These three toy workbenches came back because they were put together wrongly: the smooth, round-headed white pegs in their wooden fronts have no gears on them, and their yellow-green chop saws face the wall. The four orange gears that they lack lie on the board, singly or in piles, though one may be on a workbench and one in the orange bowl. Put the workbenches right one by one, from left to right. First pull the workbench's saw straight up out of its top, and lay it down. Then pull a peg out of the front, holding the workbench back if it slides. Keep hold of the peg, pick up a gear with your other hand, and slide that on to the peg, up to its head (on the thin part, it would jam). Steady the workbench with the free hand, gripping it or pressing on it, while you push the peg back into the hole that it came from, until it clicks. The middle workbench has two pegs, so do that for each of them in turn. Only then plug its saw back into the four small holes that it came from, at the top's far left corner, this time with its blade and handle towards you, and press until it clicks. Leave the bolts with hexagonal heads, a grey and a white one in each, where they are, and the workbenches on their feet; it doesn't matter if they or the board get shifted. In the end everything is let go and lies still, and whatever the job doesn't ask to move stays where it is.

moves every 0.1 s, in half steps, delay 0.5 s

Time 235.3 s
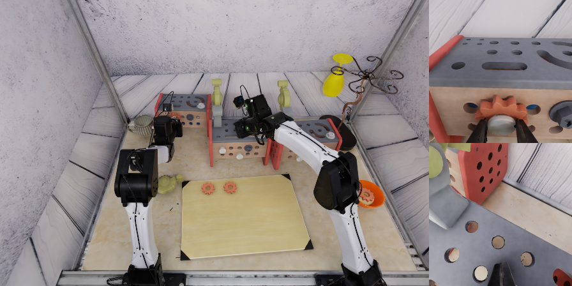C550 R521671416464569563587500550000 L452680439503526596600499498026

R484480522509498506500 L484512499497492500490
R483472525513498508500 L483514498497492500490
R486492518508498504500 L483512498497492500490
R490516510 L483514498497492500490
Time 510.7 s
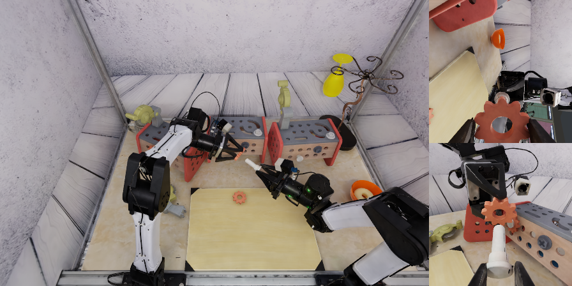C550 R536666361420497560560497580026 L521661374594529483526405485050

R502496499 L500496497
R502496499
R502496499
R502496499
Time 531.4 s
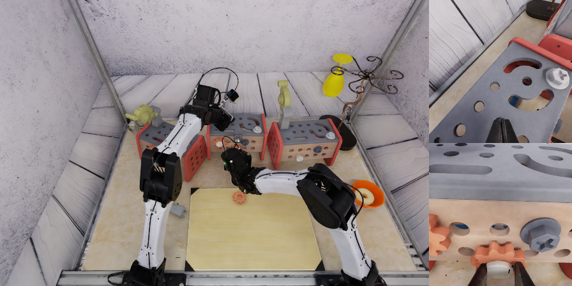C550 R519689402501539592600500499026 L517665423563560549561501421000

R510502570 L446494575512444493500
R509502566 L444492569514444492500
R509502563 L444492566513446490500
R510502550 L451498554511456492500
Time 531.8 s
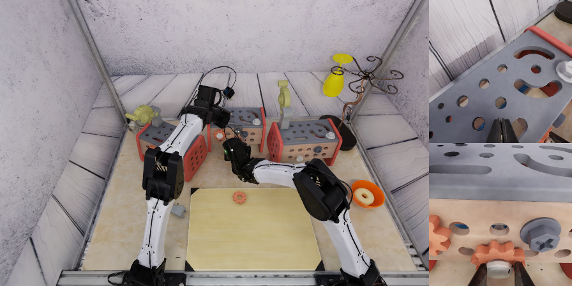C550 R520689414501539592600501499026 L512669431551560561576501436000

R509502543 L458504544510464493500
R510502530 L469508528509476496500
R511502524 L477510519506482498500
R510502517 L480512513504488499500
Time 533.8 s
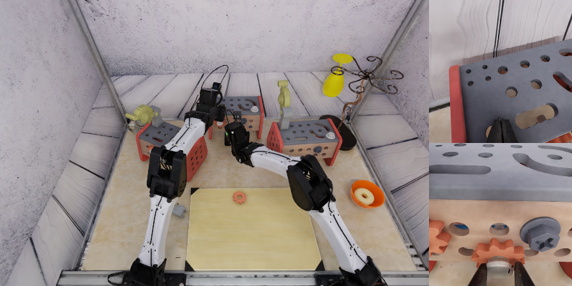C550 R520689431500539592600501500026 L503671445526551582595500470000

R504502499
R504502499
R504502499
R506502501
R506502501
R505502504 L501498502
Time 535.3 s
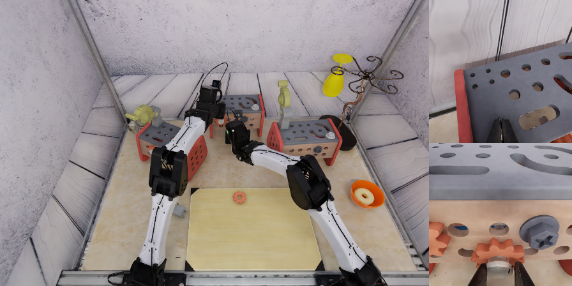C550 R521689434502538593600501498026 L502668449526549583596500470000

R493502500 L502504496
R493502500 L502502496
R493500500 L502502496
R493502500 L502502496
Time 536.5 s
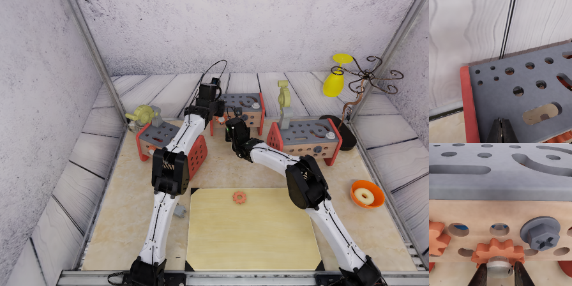C550 R522689436502538592600500498026 L502669451526551582596499470000

R496500498
R496500498
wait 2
L500502500
R497500500501498502490 L500504500
L500510503
L500518503
L500524503
R497502500 L500532503498498501500
R498502501 L500536500
L500534500497498502500
R498500501500496500490 L498550494490498503500
L496568488482498506500
R501500502 L492604476472498509500
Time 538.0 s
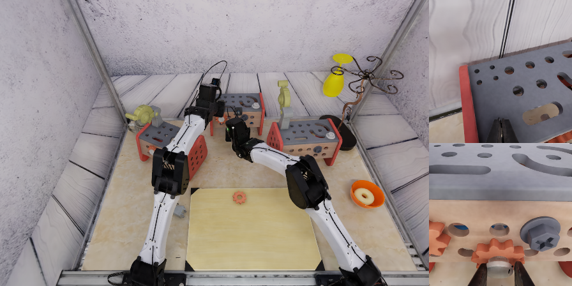C550 R522690436502538592600501498026 L502671451526551582595500470000

R504500502 L489638466460498513500
R522494513504504499490 L486674451449498515500
R543488528508510501490 L481708437437498519500
R571480545514516505490 L478730427431498521500
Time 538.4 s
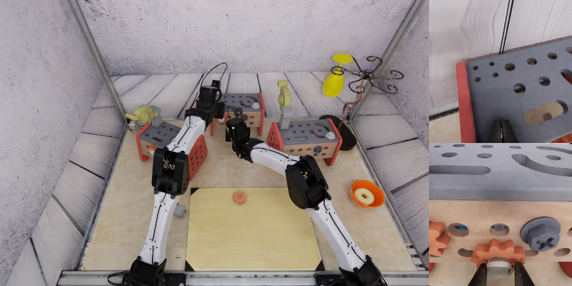C550 R522690437501538593600501498026 L502672451526551582595500470000

R597474560519522508490 L476748418425498523500
R625466574523530511490 L475748419425498523500
R653458588528536514490 L475750416425498523500
R679452601534540515490 L475748416425498523500
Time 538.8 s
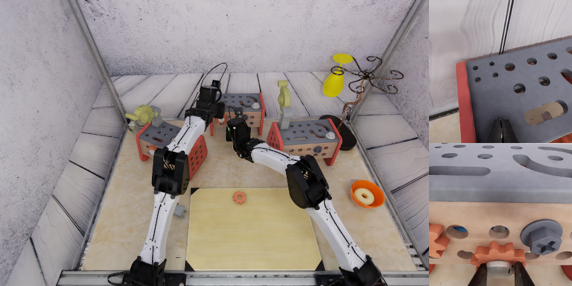C550 R522690437500537593600501500026 L502672451526551582595500470000

R704446610538544517490 L475748416425498523500
R712444614539546519490 L475748416425498523500
R717440618536550515490 L475748416425498523500
R698446609532546513490 L476748418425498523500
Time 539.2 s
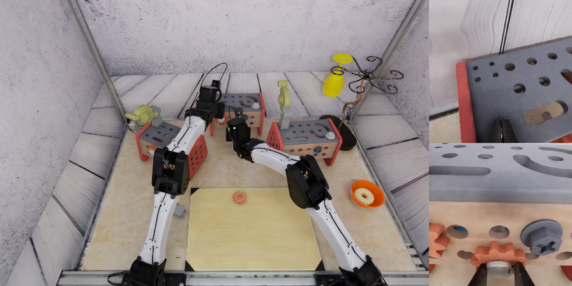C550 R522690437500537593600501500026 L502672451526551582595500470000

R681450603526542511490 L476746418425498523500
R635462581516532505490 L479722428433498520500
R590472560508522501490 L483696440442498519500
R552484536502514499490 L488646457455498513500
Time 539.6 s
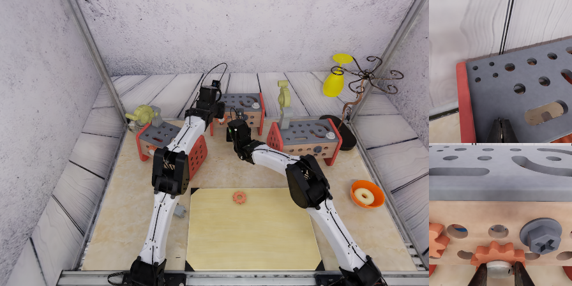C550 R522690437498534594600504501026 L502672451526551582595500470000

R512494513498504497490 L493598473470498510500
R504498505498502497490 L496552485482498506500
R494502499498500497490 L499508496494498502500
L500496497498498501500
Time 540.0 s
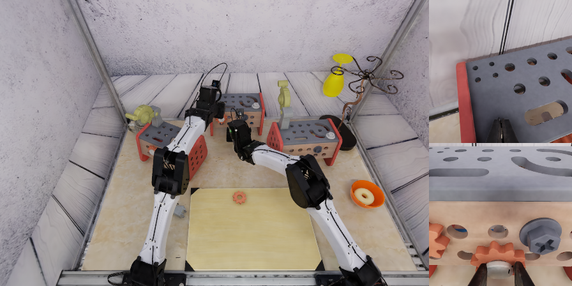C550 R522690437498535594600503501026 L502672451526551582595500470000

L502482499502498499500
L500484500
L500484500
L502492499
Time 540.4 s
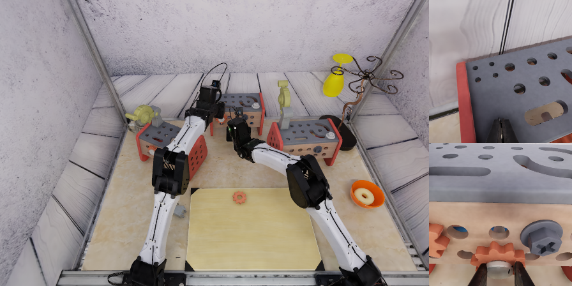C550 R522690437499537593600502501026 L502672451526551582595500470000

L500496497
hold
hold
hold
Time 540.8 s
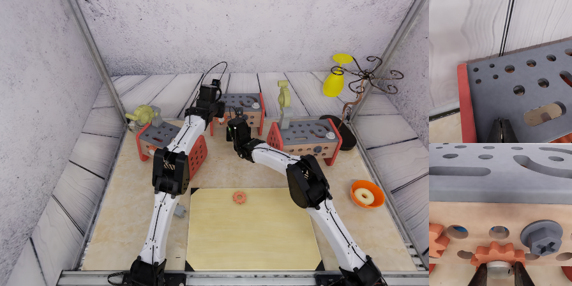C550 R522690437499537593600501501026 L502670451526551582595500470000

hold
hold
hold
hold
hold
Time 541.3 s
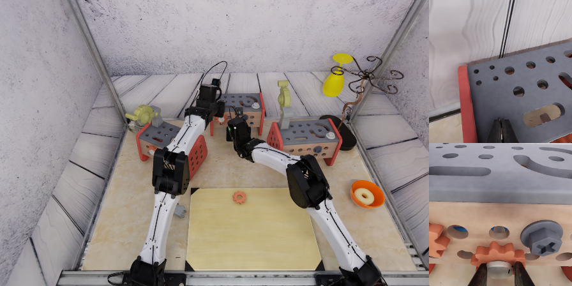C550 R522690437499538593600501501026 L502670451526550582595500470000

hold
R500500497 L500492497
R500502493 L499486496
R502502479 L497464492503502500500
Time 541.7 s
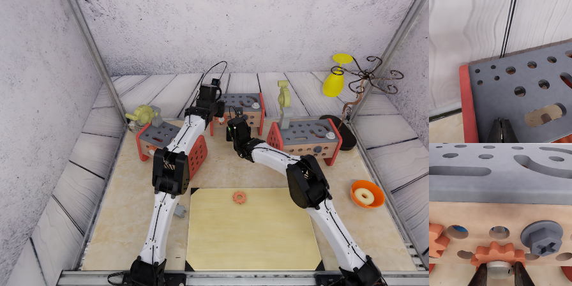C550 R522690437499538593600501501026 L502670451525550583596500471000

R503502463 L496442488506502498500
R504502442 L485422476504498495500
R504500425494502495490 L474404462500496490500
R503498413491504494490 L447410435484486482500
R500500410491504492490 L420426415473478473500
R496500404492504493490 L396458390459468468540
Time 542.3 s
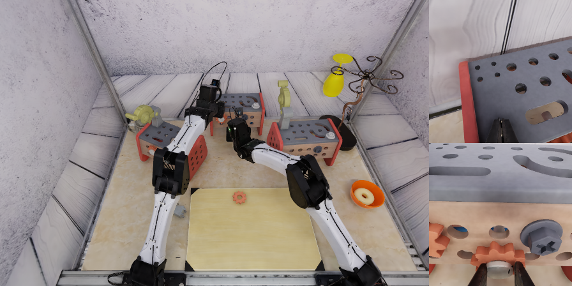C550 R522690437499535593600502501026 L501671451525552582596500471000

R492500402492504493490 L387484375448462464540
R489500401492502496490 L395496361445460463540
R488500400492502496490 L409498354444460462517
R488500400492500496490 L420496342444458465510
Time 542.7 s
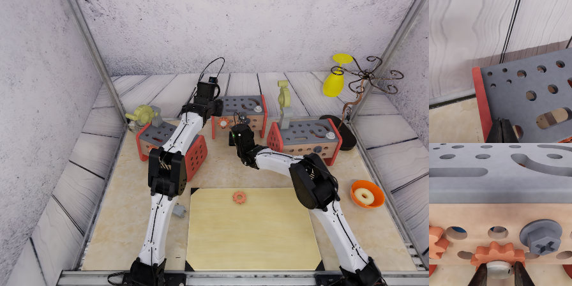C550 R524690430497534594600504502026 L498665445523556579597495475000

R487500398492500496490 L428492336444456465500
R487500398492498496490 L434494330445454466500
R487502398492498496490 L437502325444452465500
R489502398491496494490 L445516322443448467500
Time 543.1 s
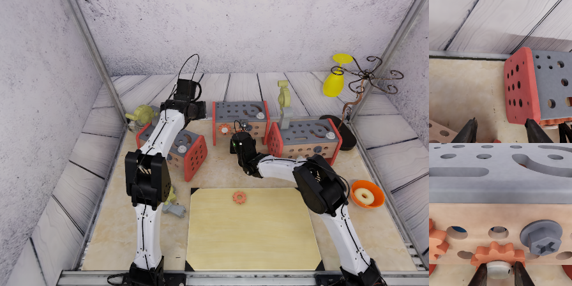C550 R525690420498534594600503501026 L479662427517571568597477499051

R491502400494494495490 L453528323442446469500
R495502399494492495490 L464548325440444470500
R497504398494490495490 L471560330440442470500
R496502401492488496490 L480580338440442472500
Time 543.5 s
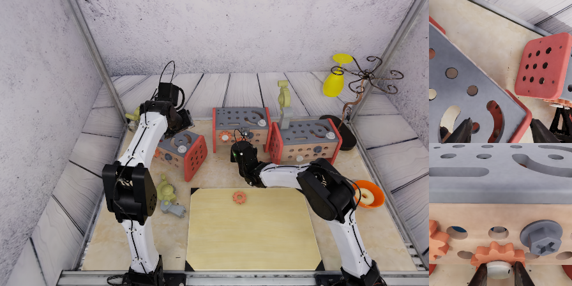C550 R525690408499534594600503501026 L465661400515586549588466533056

R496500401492488496490 L490590348444440475500
R495500409492488496490 L499596364449444478500
R496504414492490496490 L505596376453446480500
R494502425494492495490 L509582411466456485500
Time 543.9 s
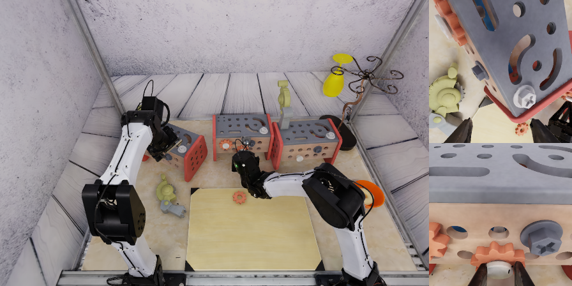C550 R526690398497534594600502502026 L458667378516594531573468561056

R494502435495494496490 L513570440476464488500
R494502445495494496490 L514548472488476491500
R493502450493496498490 L513532490496484495500
R493502458492496496490 L510516497499492496500
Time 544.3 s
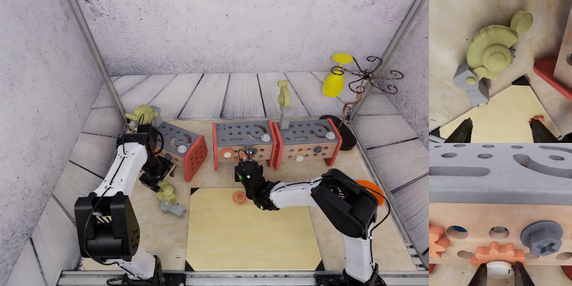C550 R527690387493535593600501506026 L455683354519598507549485586056

R493502460492496496490 L509508496499496496500
R494502462494496495490 L507502492
R494502462494496495490 L507500490496498495500
R494502462494494495490 L508498487495498496500
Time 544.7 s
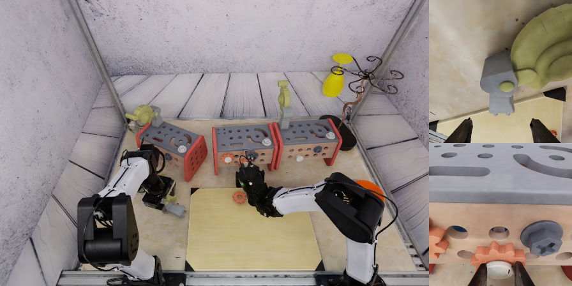C550 R528690382492535593600502508026 L456696344523597498533495594056

R494502462494494495490 L506498485494500495500
R495502469494496495490 L508498484494500495500
R494502482495498496490 L506498485495500496500
R497502492 L505500486493500498500
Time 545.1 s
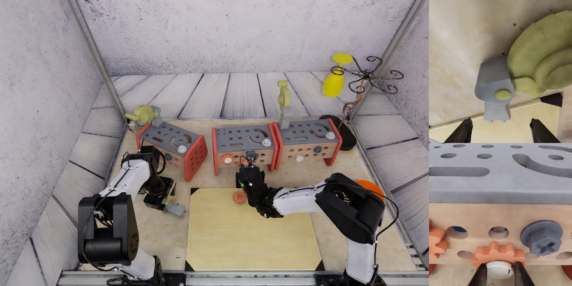C550 R528690382492535593600502508026 L456697345522597500531493595056

R498502497 L502498489
L502498493
hold
hold
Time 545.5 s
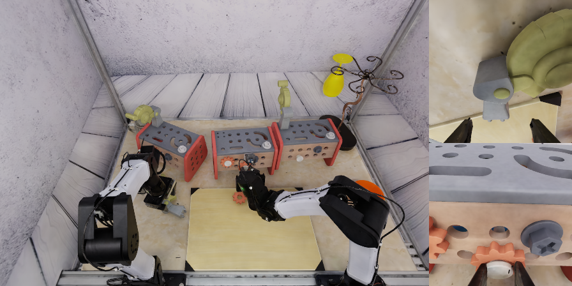C550 R527690378491536593600500509026 L457697345524597500530492595056

hold
hold
hold
hold
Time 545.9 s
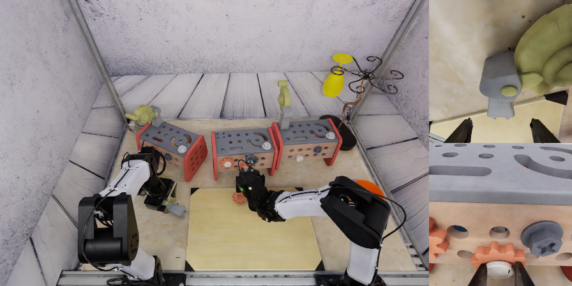C550 R527690377491537593600500509026 L457697344525597497530495595056

hold
hold
hold
hold
R497500500500498500519 L500502503
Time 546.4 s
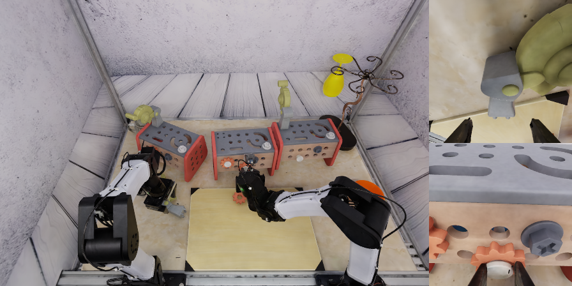C550 R527690377492537592600500509026 L457697343525597497530495595056

R497500500500498500519 L500504503
R498498501501500502514 L501514502503502500500
R506480515509506506500 L503524500
R511474522512510509500 L506536498
R510474520512510509500 L508542497502502499500
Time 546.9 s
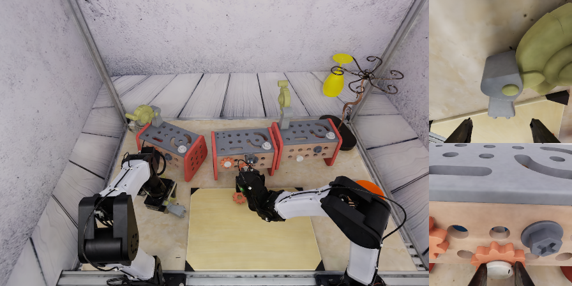C550 R527690377491538592600500509027 L457697343525597497530495595056

R509474508510508507500 L509542498
R509476498509508506500 L508542501
R509478476506504505500 L510542503
R511476457504502505500 L507542502
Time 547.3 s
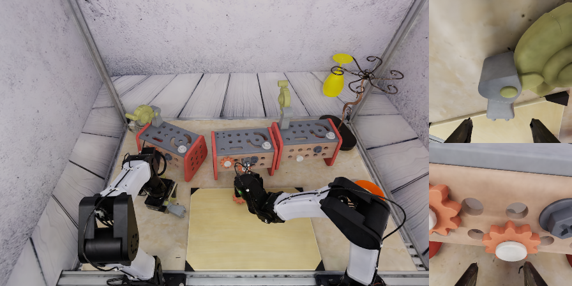C550 R525693374488543589599497515043 L458699343525597498531494595056

R510456453504492512500 L507540502
R505432456502482519500 L507538500
R509414478505462526500 L506532498
R504406492505442531500 L505528496
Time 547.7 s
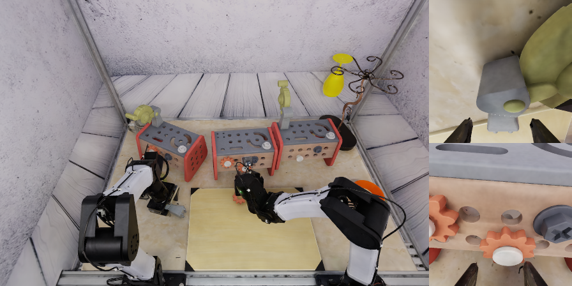C550 R526693374490541591599498512043 L459703343524597499532493595056

R513408508516428528500 L502522496
R511404512529418526500 L502520496
R509414506542414519500 L501518494
R510420500552414513500 L501518492
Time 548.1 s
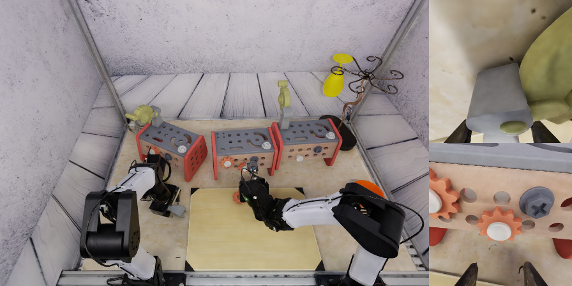C550 R529690368484541590598501517043 L460706344524597500532492595056

R503430488554424509500 L501518492
R497438480553434508500 L501518492
R483456473541450505500 L501514492
R478468474530462503500 L502508496
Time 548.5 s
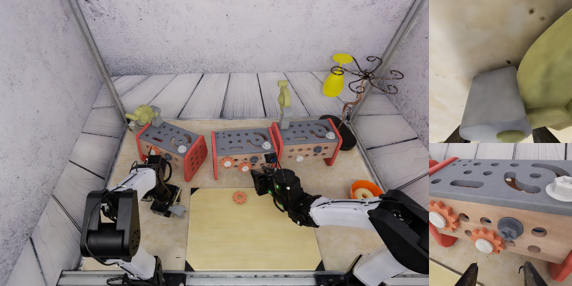C550 R539680372455533583589513543043 L460707344524597501531491595056

R478472477521474502500
R485478484516484501500
R492486489510490500500
R494492492507492500500
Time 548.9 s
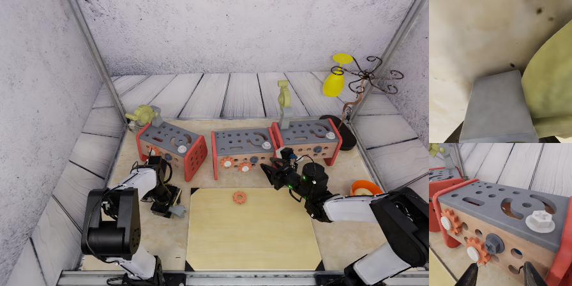C550 R545675374436518574576507564043 L460709343525597499531493595056

R495492494506494501500
R496494495503494500500
hold
hold
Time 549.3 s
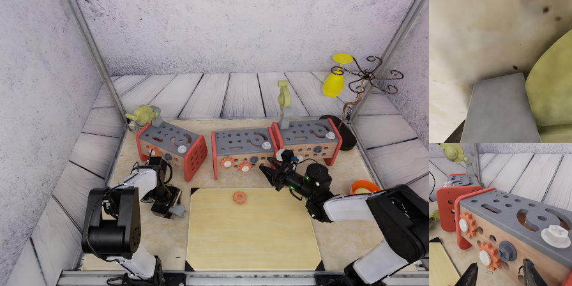C550 R542673372428511568569502573043 L460710343525597499531493595056

hold
hold
hold
L499500498500500500460
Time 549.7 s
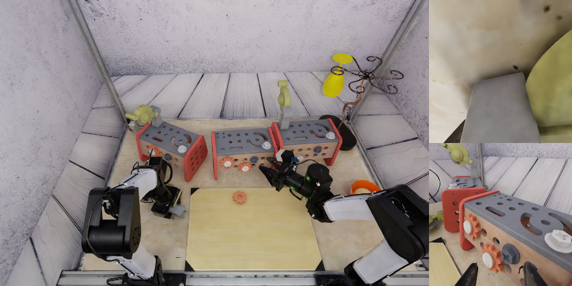C550 R541672371425509566566501575043 L460710343525597499531493595056

L499500498500500500460
L499500498500500500463
L497500500501500502467
L497500500501500502467
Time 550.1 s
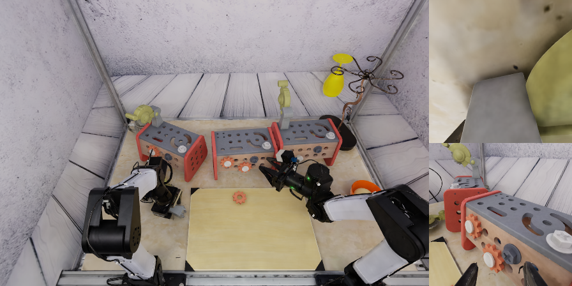C550 R541672371425509565566501575043 L460710343525597499531493595056

L497500500501500502467
hold
hold
hold
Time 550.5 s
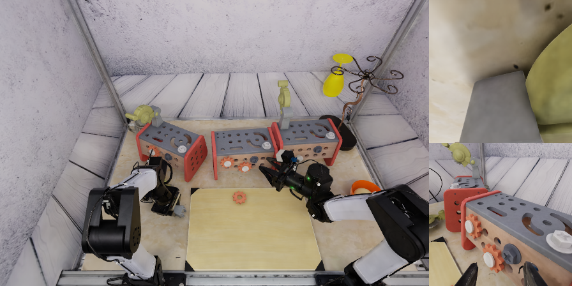C550 R541672371425509565566501575043 L460710343525597499531493595034

hold
L500496500
L500492500
L502476499
L502460499502502499490
L507432490506510495490
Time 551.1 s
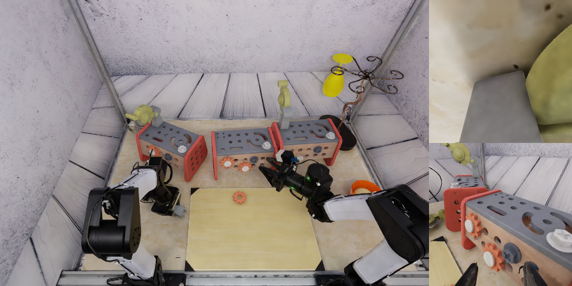C550 R541672370425510565566501575043 L460710343525597499531493595034

L514408489513518490490
L527384480527538483490
L542374469535556477490
L553372468544572472490
L562370476549582469490
L568376512558588467490
L570382538563592468490
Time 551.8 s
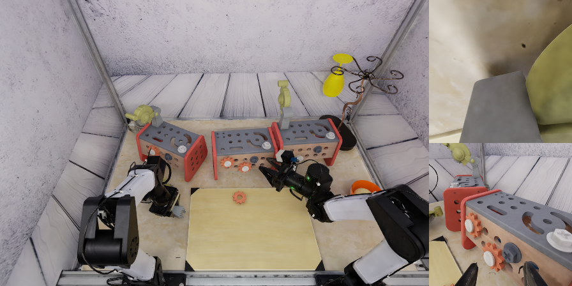C550 R541672370425510565566501575043 L461701340527596501537489592034

L570392575569590469490
L570398598573588471490
L570410618576586471490
L569412630581584472490
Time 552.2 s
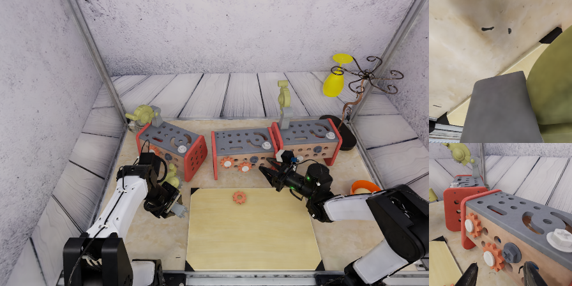C550 R541672370425510565566501575043 L467686335538592508559469575034

L570412638590582470490
L570412638595582470490
L569414630600580471490
L571414622605580470490
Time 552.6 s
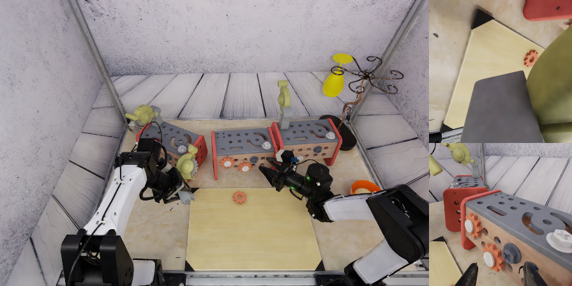C550 R541672371425510565566501575043 L476673345554583513576445535034

L571416612607578470490
L571418606609576469490
L569424603612574469490
L568430599613570468490
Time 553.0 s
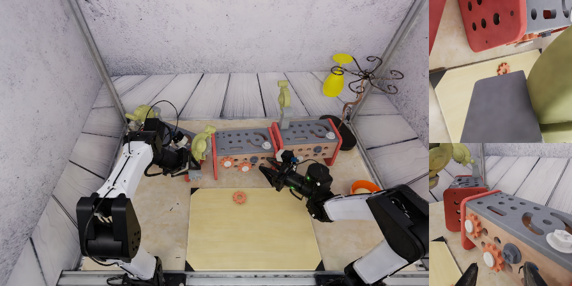C550 R541672371425510565566501575043 L485665366570570516572433480034

L564440592612566467490
L560446588609562466490
L550454575593550471490
L542462563578540474490
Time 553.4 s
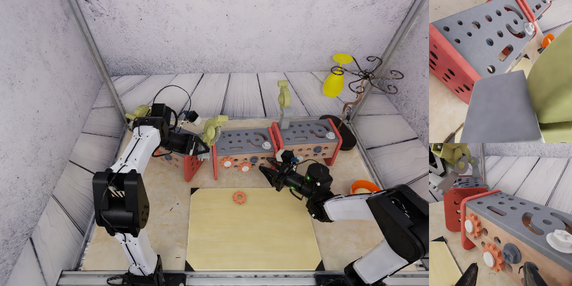C550 R541672371425510565566501575043 L492660381580557516553443438034

L529470546555528479490
L523476541540522483490
L517480532528516484490
L515484526522512486490
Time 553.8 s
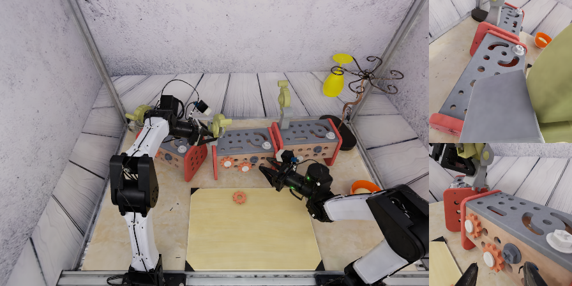C550 R541672371425510565566501575043 L501659397591540513523478405034

L512482516515510486490
L511476514515510486490
L511474512514510489490
L510474510514508489490
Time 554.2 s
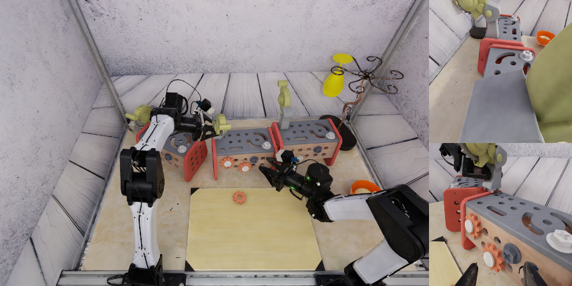C550 R541672371425510565566501575043 L503661404593535512515494401034

L509474506512508489490
L510474503510508490490
L508474501510508490490
L510476503510508490490
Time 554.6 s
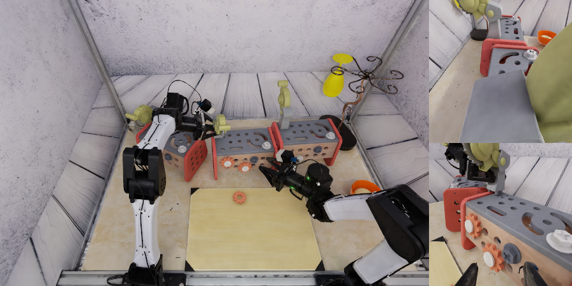C550 R541672371425510565566501575043 L503662405594533511513495401034

L508478501508506491490
L507482502507506492490
L504490502504504495490
L501494502
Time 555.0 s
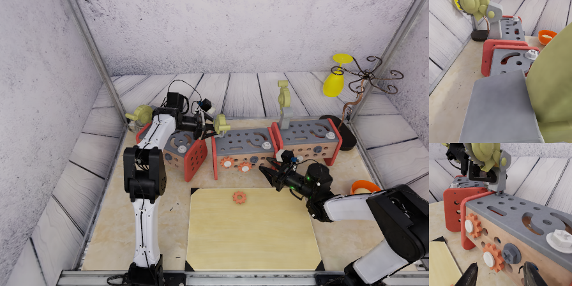C550 R541672371425510565566501575043 L504662406594533511513497401034

hold
hold
hold
hold
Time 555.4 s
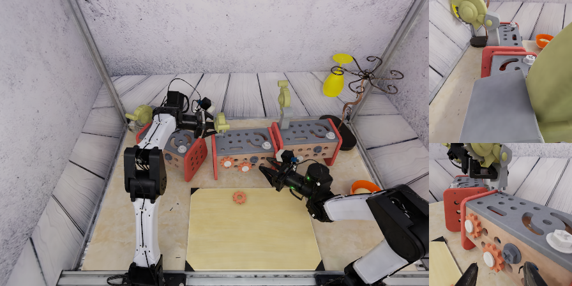C550 R541672371425510565566501575043 L505659406595529509510500400034

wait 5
L500504500
L500506500
L501510502500500500490
L504514502
L506518505502500499490
L509520506
L509516506503502498490
L510512503
L507510502
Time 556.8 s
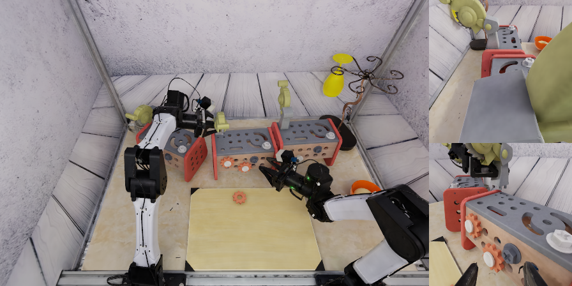C550 R541672371425510565566501575043 L505659406596528509509500400034

L506506501
L506504501
L506504498
L506504498
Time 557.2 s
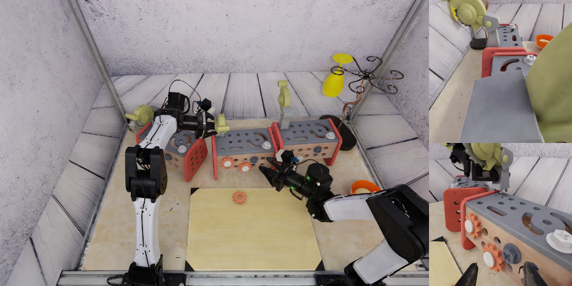C550 R541672371425510565566501575043 L505661407596527509509501400034

L504504499
hold
hold
hold
